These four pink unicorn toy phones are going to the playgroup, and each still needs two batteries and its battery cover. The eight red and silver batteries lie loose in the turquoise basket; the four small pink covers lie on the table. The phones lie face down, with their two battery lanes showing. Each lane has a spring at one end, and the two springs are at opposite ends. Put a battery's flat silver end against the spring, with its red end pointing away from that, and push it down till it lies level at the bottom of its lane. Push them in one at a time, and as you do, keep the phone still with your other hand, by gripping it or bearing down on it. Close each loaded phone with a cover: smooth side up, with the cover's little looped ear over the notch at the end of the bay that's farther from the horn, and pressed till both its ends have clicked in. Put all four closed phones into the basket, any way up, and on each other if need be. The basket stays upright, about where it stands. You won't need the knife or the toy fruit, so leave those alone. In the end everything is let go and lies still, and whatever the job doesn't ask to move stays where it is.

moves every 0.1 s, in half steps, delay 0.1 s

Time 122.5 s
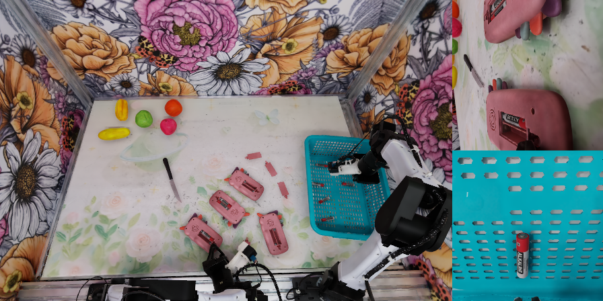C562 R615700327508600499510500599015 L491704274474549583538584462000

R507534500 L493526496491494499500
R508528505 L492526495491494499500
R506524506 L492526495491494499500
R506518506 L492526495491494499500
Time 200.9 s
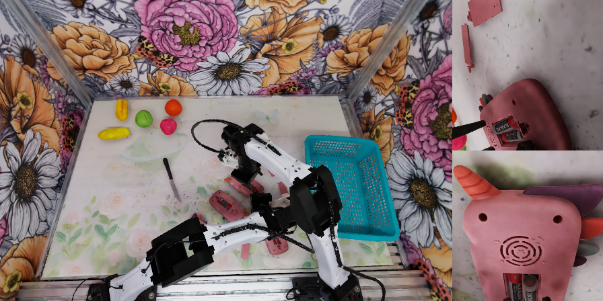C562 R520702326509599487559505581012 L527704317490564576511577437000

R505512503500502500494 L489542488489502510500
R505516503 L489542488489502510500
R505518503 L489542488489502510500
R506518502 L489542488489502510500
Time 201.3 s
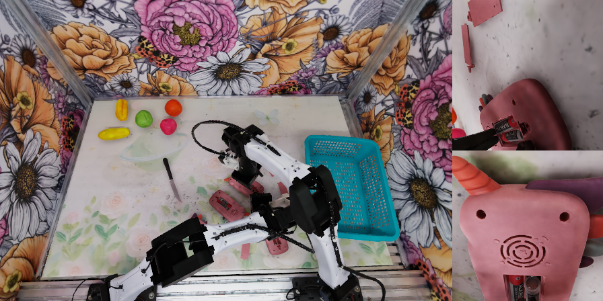C562 R521704325510599486559505581003 L527704317490564576511577437000

R509520501 L489542488489502510500
R511524498500502500500 L489542488489502510500
R511538498497502498500 L489542488489502510500
R511550498493502496500 L489540488489502510500
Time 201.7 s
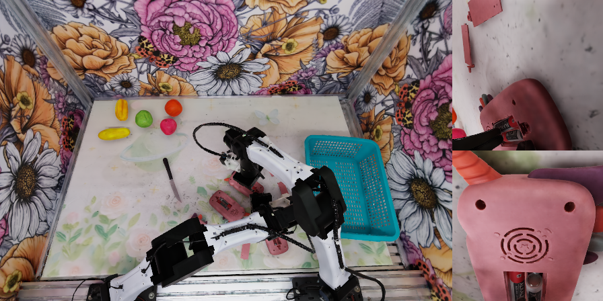C562 R522704324509599488559505581003 L527704317490564576511577437000

R511550498493502496500 L489542488489502510500
R510560495492502495500 L489542488489502510500
R513566491490502494500 L489540488489502510500
R512564493488502492500 L489540488489502510500
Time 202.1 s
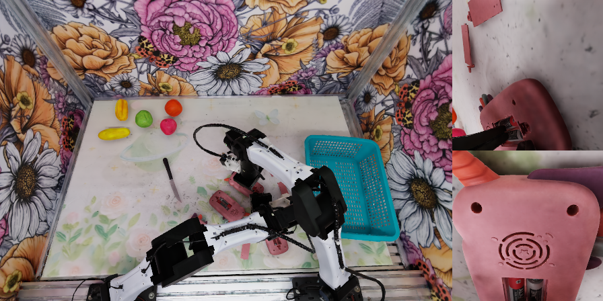C562 R522706324509599488559504581003 L527704317490564576511577437000

R513568491488502492500 L489542488489502510500
R514574490487502491500 L489542488489502510500
R515580488485502490500 L489542488489502510500
R516584486485502490500 L489542488489502510500
R517586485485502490500 L489540488489502510500
R516586486485502490500 L489540488489502510500
R517586485483502489500 L489540488489502510500
R517586485485502490500 L489542488489502510500
R517586485485502490500 L489540488489502510500
R517586485485502490500 L489540488489502510500
R517586485483502489500 L489542488489502510500
R517586485483502489500 L489542488489502510500
R519586486485502490500 L489542488489502510500
R514560490488502492496 L492528490491502506500
R509534494492502495500 L494514494495500504500
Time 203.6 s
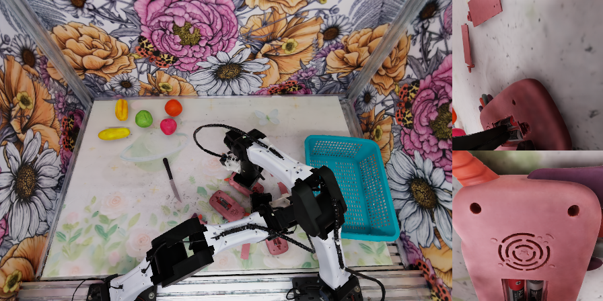C562 R522706324509599488559504581001 L527704317490564576511577437000

R503510495497500498500 L497500498498500503500
R498484499500500500500 L500488500500500500500
R497464501 L502458489
R501442503 L503430476
R497416508507518507500 L507430464503504499500
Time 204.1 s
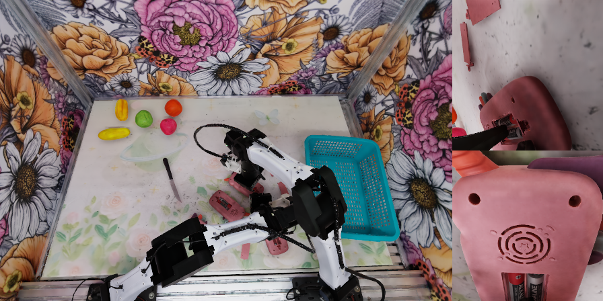C562 R523704323511599486559505581000 L525704316487565575509576435000

R495400508513532513500 L513434458506508494500
R497394505513546518500 L519440436511518490500
R491396506513554520500 L522442421514526490500
R492402509512558522500 L525440416516530486500
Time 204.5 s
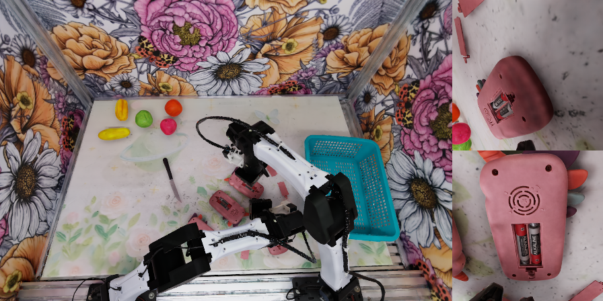C562 R523689323504600493569503572000 L524703307489566574501575434000

R490408508509560523500 L536436418520532484500
R488408507511560524500 L537436424521530482500
R487404509511560524500 L536436426521530482500
R493408507511560524500 L534438424521528482500
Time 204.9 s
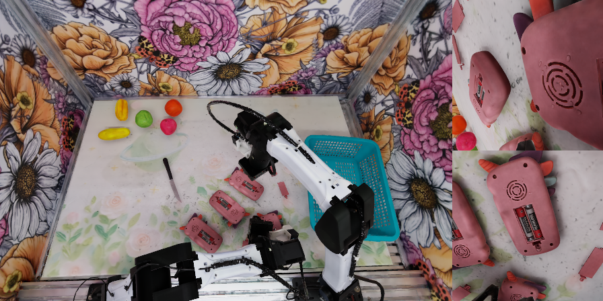C562 R523677323496600497584505554000 L526702294501564577491576436000

R497414508509562523500 L532438423521528482500
R515434502504564519500 L533438422521528482500
R526448500501564517500 L532438421521528482500
R542470494496564514500 L531440422521528482500
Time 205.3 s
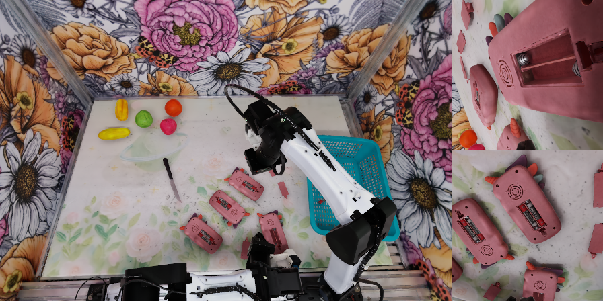C562 R525665322489599504595509530000 L528701281514561578481579442000

R554492487489562510500 L529440421519528481500
R562512480484560506500 L527440427517526480500
R566520483482560505500 L528440435517522480500
R566520483482558505500 L526440452515516481500
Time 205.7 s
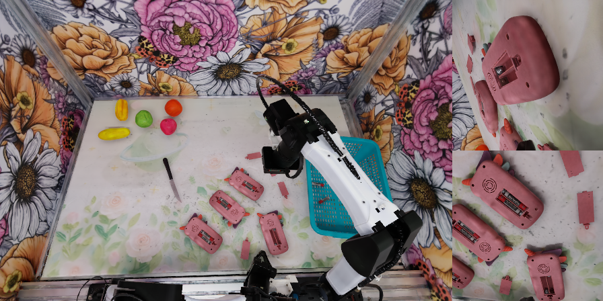C562 R537664318489599501599511497000 L530700266528557577472582450000

R566518483485558505500 L523442467512510481500
R565518487485556505500 L517444485509506482500
R568520491487556506500 L513446494509502482500
R569520504488558507500 L514446497509500482500
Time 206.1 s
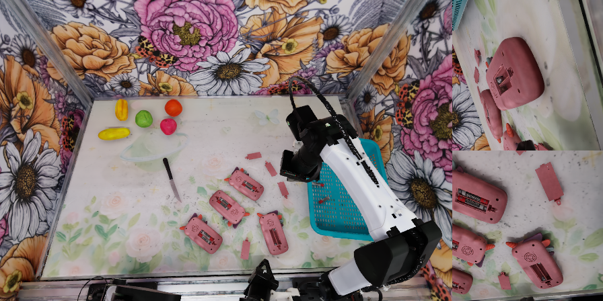C562 R550667314489599495594509468000 L531700263532555577470583453000

R569522511490558508500 L514448497507500481500
R569522525494558510500 L514448497506500483500
R568522534496556510500 L512450496506500483500
R569524544501556510500 L512456496505500484500
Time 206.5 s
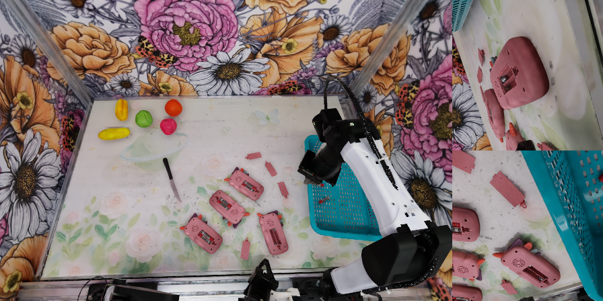C562 R562670314487599493583507445000 L532698263534554577472584454000

R568526550501554510500 L509470496504500490500
R568534553498556511500 L504490500
R567540555498556511500
R562548556498556511500
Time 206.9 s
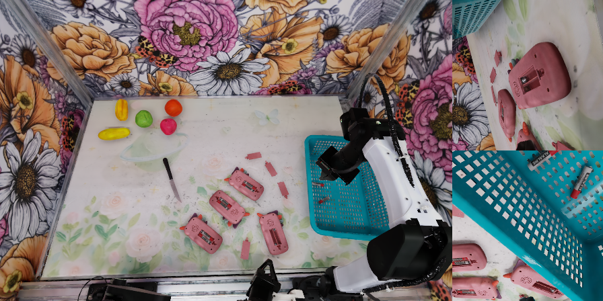C562 R575671318483598497564509424000 L533693262537550578477587456000

R554552553501556510500
R541566547500556512500
R531580541497558512500
R518588538497556512500
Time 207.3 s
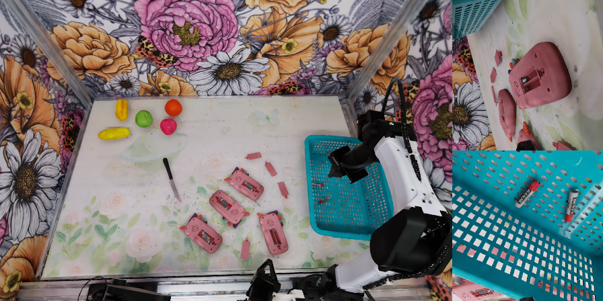C562 R584678322480598500541509409000 L533693262537550579477587456000

R510586537501552510500
R503576535504546509500
R503552535505532508500
R506542535506528506500
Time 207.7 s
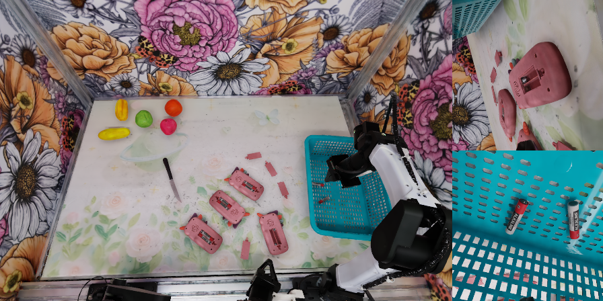C562 R585689322477597502518507402000 L533693262537550579477587456000

R506540532506526506500
R504546524501524506500
R503544521500522507500
R504538524501520506500
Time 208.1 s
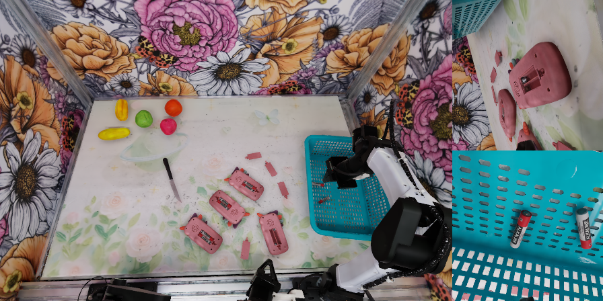C562 R585692324477597506510508401000 L533693262537550579477587456000

R503536521501516506500
R503538518500516507500
R503538518500516507500
R503536518500516507500 L498504499
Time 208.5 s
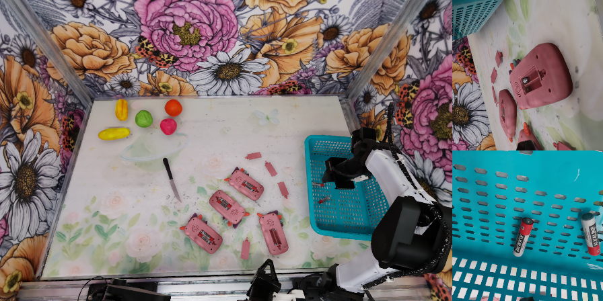C562 R585695324476597508504509400000 L533693262537550579477587456000

R502530515500512504500 L498504499
R502524515500508504500 L498504499
R502522515500506504500
R502522515500506504500
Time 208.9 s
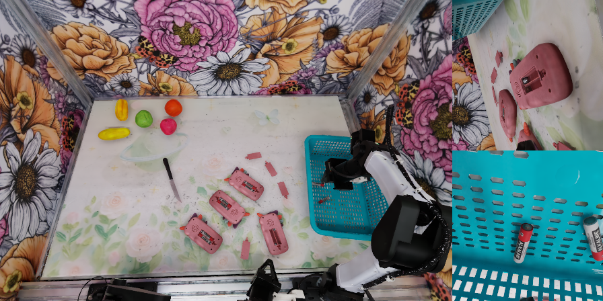C562 R585696325476597508501509400000 L533693262537550579477587456000

R503522514500506504500
R502518511
R502508508
R500502504
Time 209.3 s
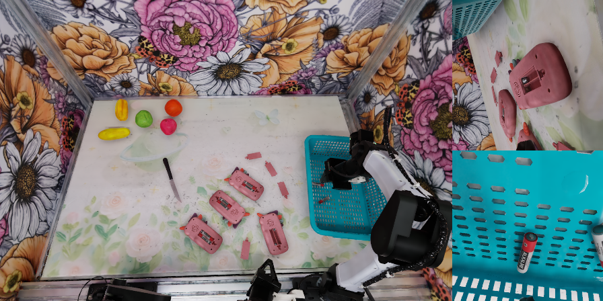C562 R585699326475596509498509400000 L533693262537550579477587456000

hold
hold
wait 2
R494512501500498500527
R489524502500498500527
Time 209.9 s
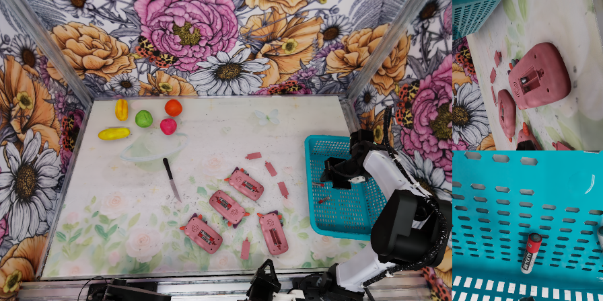C562 R585699327474596509498509400004 L533693262537550578476586456000

R487534501500498500519
R489534502
R488528507
R491520511
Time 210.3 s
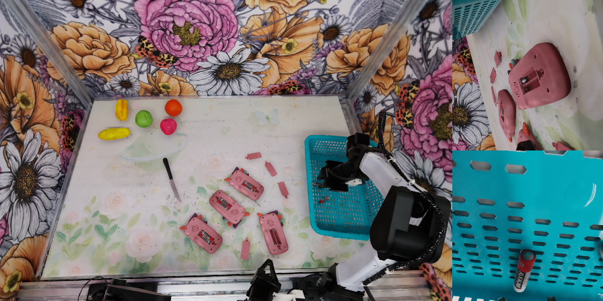C562 R584705326474596508498508400027 L533693262537550578476586456000

R492518509
R493514507
R492516505
R492516505
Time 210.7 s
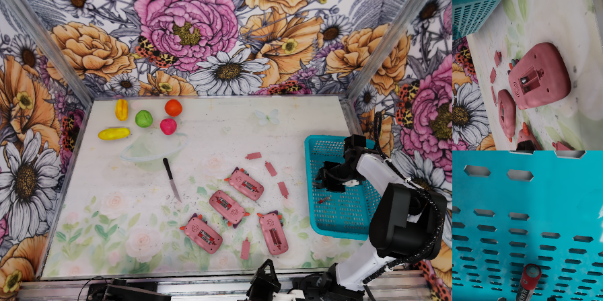C562 R584707327474596509497509400027 L533693262537550578476586456000

R493514503
R493510503
R493504503
R493502503
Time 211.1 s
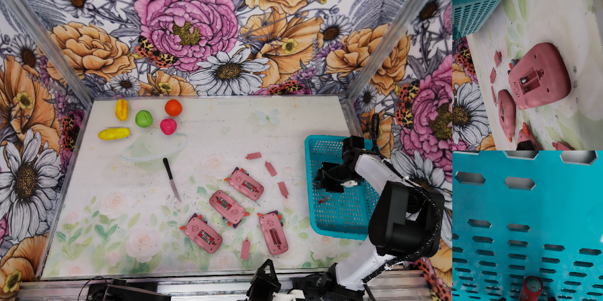C562 R584709327474596509497509400027 L533693262537550578476586456000

R493502503
R494502501
R494502501
R494502501
R494502501
R496502502500498500473
R497502501500498500473
R497502501500498500490
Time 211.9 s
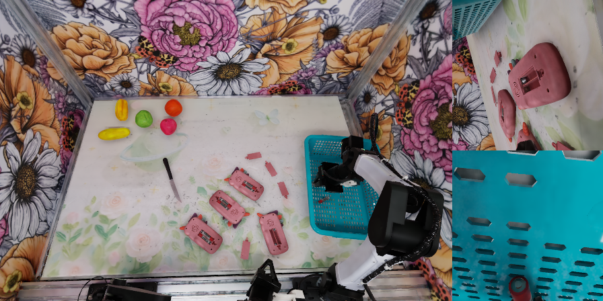C562 R583709327474596509498509400009 L533693262537550578476586456000

R501502498498500499491
R502502497498500499491
R502500497498500499491
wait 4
R501486498
R501470498
R501440498498490499491
R502410504502478497491
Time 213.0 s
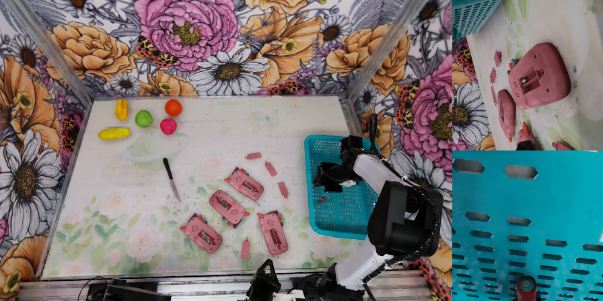C562 R583709326474596507499507400009 L533693262537550578476586456000

R502402511506474494491
R501392503506464494491 L504504505
R498386492504456493491 L510508511
R498402489504462493491 L511508509
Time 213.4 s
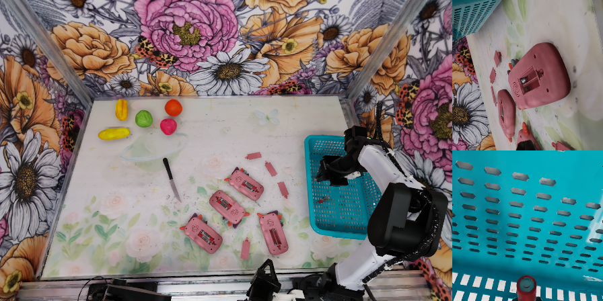C562 R583697328474596503513507401009 L533694262536550578476586456000

R489406476504456493491 L522514521
R480412464504450493491 L533516533
R467414448504444493491 L544522542
R459418441507442493491 L550522544502502494500
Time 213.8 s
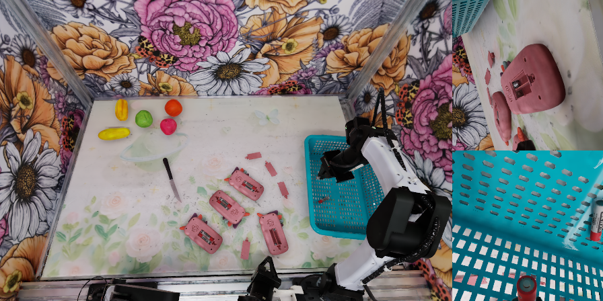C562 R580688325475597497535506406009 L534699266534551579474586455000

R452432431507444493491 L551514532501504491500
R449450424506446494491 L545510522500504488500
R448466417503448495491 L537502512500504488500
R450474416502450494491 L532496509499504490500
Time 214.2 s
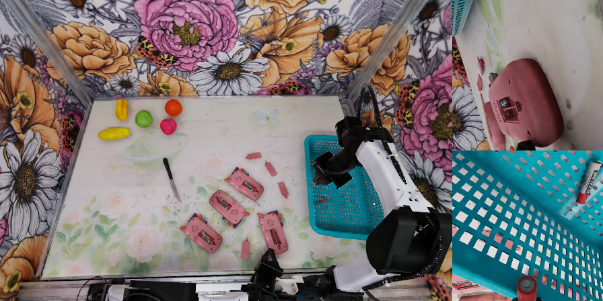C562 R570681315479597492559506420009 L538704271534551579474586456000

R451474421503450495491 L523502505499504494500
R450472423503452495491 L518512502
R451472424505452496491 L512518500497504501500
R452474422503452495491 L506526499494506506500
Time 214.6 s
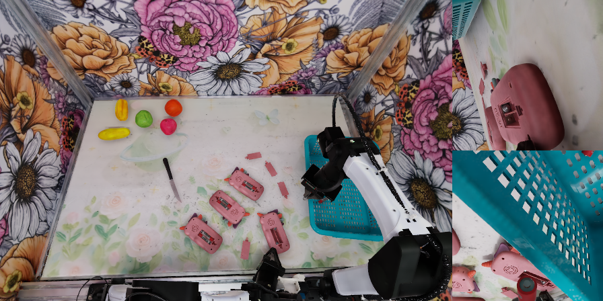C562 R561680304484598487578505438009 L539704271535550579476587456000

R454476420503452495491 L500534496494508510500
R452478422503454495491 L494540494491508513500
R454480423502454497491 L494540494491508513500
R456480424502456497491 L493540496492506512500
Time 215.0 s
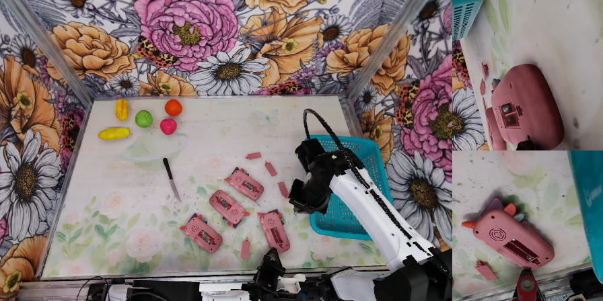C562 R551678292490598484592503461009 L539704271536549579476587457000

R460490429502454497491 L493538496492506512500
R463500431500452496491 L493538496492506512500
R472520444500450496491 L493538496492506512500
R480536457502450497491 L493538496492506512500
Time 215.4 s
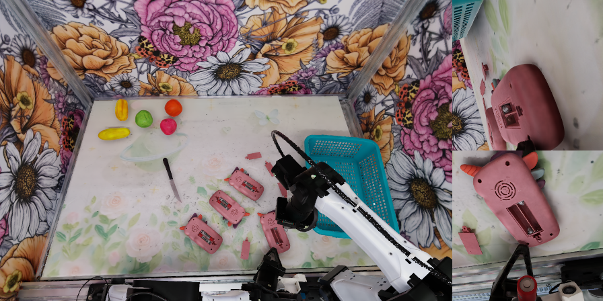C562 R543679282496598481599501483009 L539704271536549579476587457000

R491550477503454499491 L493538496492506512500
R496552495506458502491 L493538496492506512500
R496548507506464502491 L493538496492506512500
R496532510508474503491 L493538496492506512500
